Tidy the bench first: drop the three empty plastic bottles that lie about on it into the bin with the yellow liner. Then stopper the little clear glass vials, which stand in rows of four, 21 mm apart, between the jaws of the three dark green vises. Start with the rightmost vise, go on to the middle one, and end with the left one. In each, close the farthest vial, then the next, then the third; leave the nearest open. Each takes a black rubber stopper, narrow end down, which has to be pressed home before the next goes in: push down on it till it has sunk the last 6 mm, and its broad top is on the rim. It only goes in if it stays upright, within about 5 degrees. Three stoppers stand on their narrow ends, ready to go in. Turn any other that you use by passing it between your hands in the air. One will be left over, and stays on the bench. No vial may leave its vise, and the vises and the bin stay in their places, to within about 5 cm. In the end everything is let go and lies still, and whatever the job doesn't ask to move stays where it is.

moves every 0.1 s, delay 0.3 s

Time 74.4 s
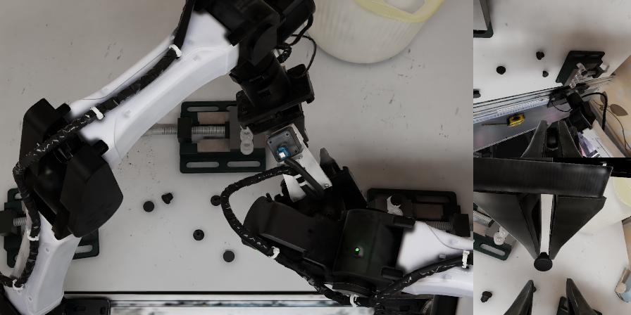C570 R520677313500556583585457529032 L516677321546581465588460525010

R499494508505502501500
R501494508504503501500
R501495508504503501500
R501495507504503501500
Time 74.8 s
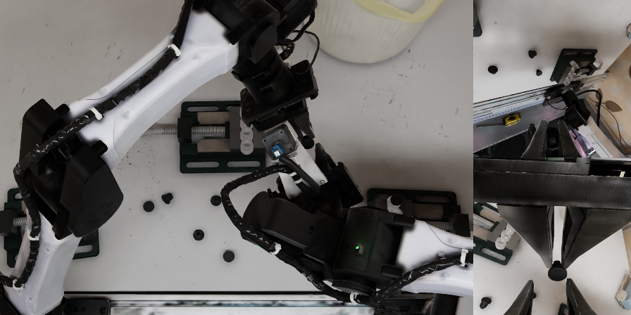C570 R519676314498554584585456530032 L518676321549580465587457525010

R500495506504502501500
R500496504503501501500 L499501499
R501498502
hold
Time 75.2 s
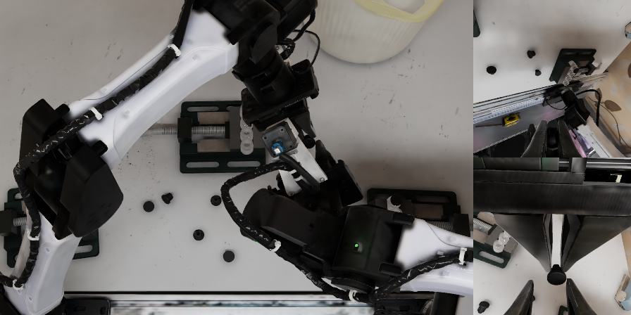C570 R519676316499552585585456528032 L518676322549580465587457525010

hold
hold
hold
hold
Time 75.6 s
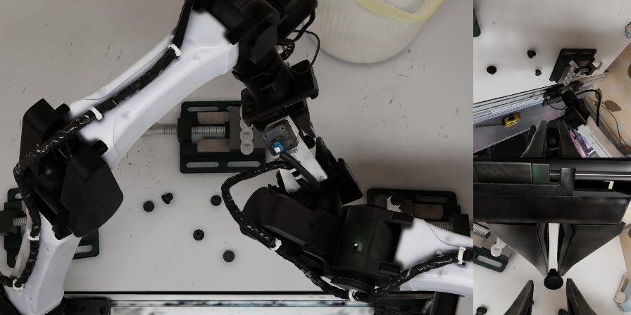C570 R519675316499551586585456527032 L518676321549580465587457525010

R500497500
R499495501
R499495501
R499495501
R499495500
R499495500
R499495500
